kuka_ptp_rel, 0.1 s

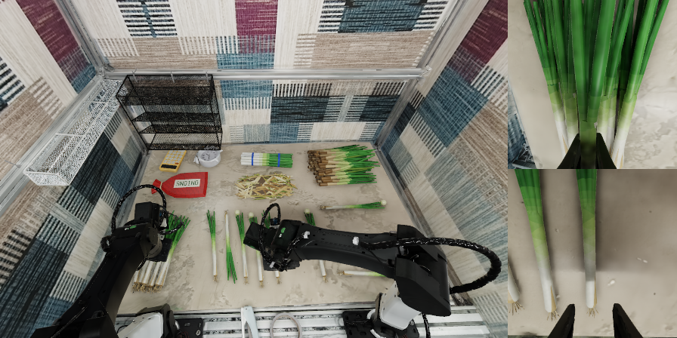R joints 63 101 71 -56 7 60, 169 -25 62, 12 -1 -99, 5 -100 2, 36. L joints 7 67 40 -49 -13 16, 213 370 71, 18 25 -95, -11 -96 -27, 13. Camera -45 51 798, 63 -1 -78, -4 -100 -1

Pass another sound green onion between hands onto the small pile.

R: PTP_REL {A1 -0.25, A2 0.96, A3 -0.95, A4 1.87, A5 -0.02, A6 -0.25}
L: PTP_REL {A1 0.23, A2 0.37, A3 -0.76, A4 1.15, A5 0.04, A6 0.20}
L: GRIP(11.1)
